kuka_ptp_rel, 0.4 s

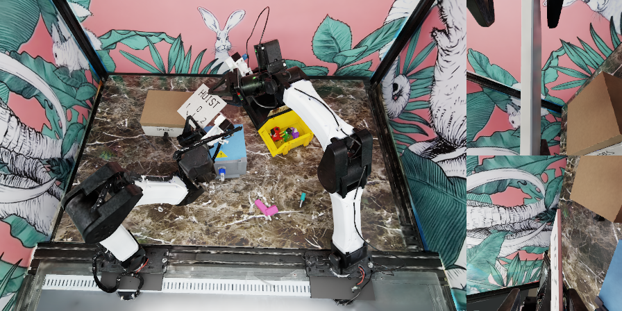R joints 27 124 119 -34 -58 47, 423 69 268, -2 94 -35, 14 -34 -93, 35. L joints -45 96 37 67 -64 75, 366 143 217, 95 31 3, 14 -35 -93, 3. Camera -97 6 875, 47 1 -88, 2 -100 0

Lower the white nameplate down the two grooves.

R: PTP_REL {A1 0.44, A2 0.82, A3 1.12, A4 -1.00, A5 0.02, A6 -0.76}
R: GRIP(35.5)
L: GRIP(0.0)
